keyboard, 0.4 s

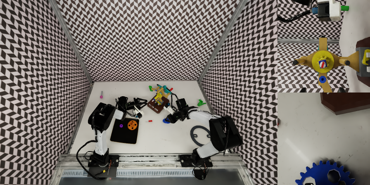R 215 841 403, -50 85 18, 72 29 63, 27. L 39 733 490, 97 1 25, 0 100 -3, 34. Camera 881, -1 78 63, 100 2 0

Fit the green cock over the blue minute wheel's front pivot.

R> d28 r38 w11 i1 e2 l1 L> x1
